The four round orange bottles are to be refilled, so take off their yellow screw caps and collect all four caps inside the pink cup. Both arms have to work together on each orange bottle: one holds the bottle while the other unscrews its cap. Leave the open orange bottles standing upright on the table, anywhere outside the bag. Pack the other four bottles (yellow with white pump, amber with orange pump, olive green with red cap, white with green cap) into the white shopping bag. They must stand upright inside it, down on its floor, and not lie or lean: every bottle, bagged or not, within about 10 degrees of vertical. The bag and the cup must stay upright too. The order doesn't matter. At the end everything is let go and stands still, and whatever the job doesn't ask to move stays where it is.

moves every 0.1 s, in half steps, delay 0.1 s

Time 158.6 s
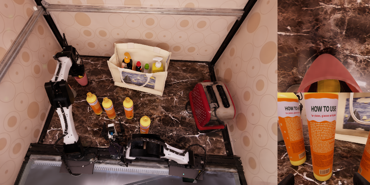C559 R460721333479502598598503521086 L397723416498598521599499511030

hold
hold
L498500498498500500514
L498500498498500500507
L498500498498500500506
hold
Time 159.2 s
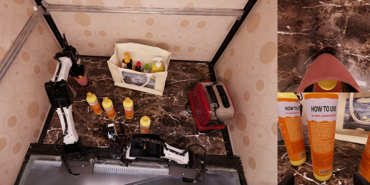C559 R460721333479502598598503521086 L397723416498598520599499511037

hold
hold
hold
L503482488496500500500
L504466474492500499500
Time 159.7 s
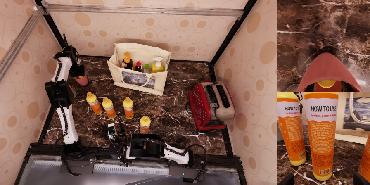C559 R460721333479502598598503521086 L397723415499598519599499511037

L505444465490500499500
L505430459490500499500
L503412470498500500500
L502402478504500500500
L503410484510500501500
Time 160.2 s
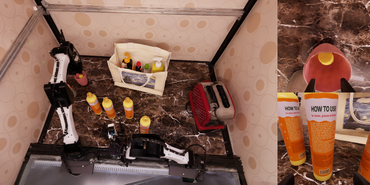C559 R460721333479502598598503521086 L398709412499598519599499511037

L503428486510500501500
L504454480510500501500
L502448482516500503500
L504440472526500504500
L504430472537500505500
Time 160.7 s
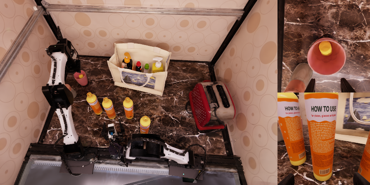C559 R460721333479502598598503521086 L398704406498598521599499511037

L505434463539500505500
L503438470543500504500
L502454478536500503500
L503466484528500504500
L500468500524500504500
